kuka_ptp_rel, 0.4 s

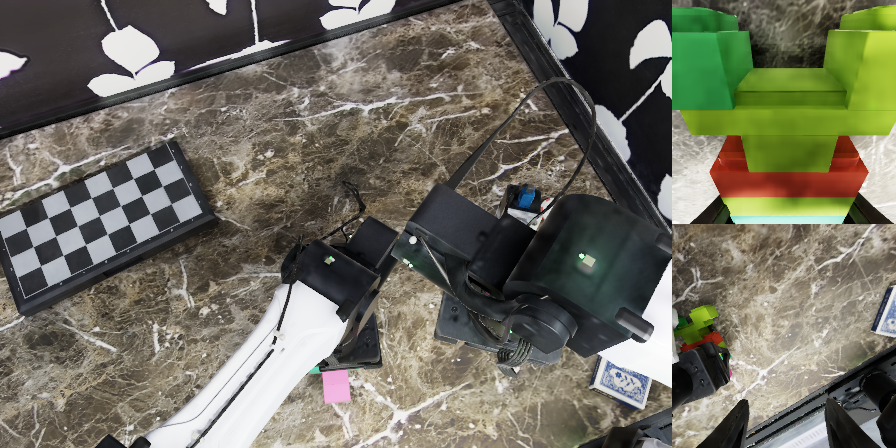R joints 35 79 80 -88 9 69, 203 -201 206, 12 -11 -99, -58 -81 2, 53. L joints -55 137 115 -73 3 -39, 250 -61 28, -11 2 -99, -26 -96 1, 63. Camera 132 -15 763, 36 -14 -92, -35 -94 0

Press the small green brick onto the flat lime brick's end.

R: PTP_REL {A1 0.00, A2 0.06, A3 0.00, A4 0.00, A5 0.00, A6 0.00}
R: GRIP(54.1)
L: PTP_REL {A1 0.00, A2 0.34, A3 0.58, A4 -0.55, A5 0.07, A6 0.20}
L: GRIP(92.8)
